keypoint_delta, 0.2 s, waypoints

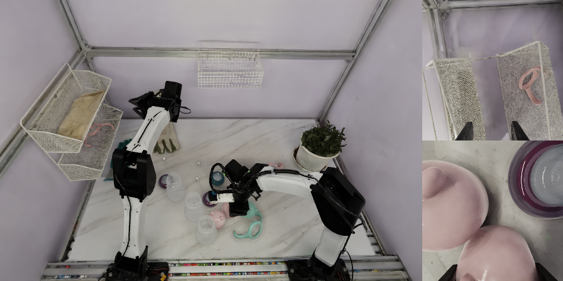R 99 839 369, -25 97 -2, -5 1 100, 65. L -284 575 663, -90 22 38, 18 97 -15, 32. Camera 870, 2 76 65, 100 -2 0

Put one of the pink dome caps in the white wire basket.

R495498516500500505500499495 L500500500501505499499496501
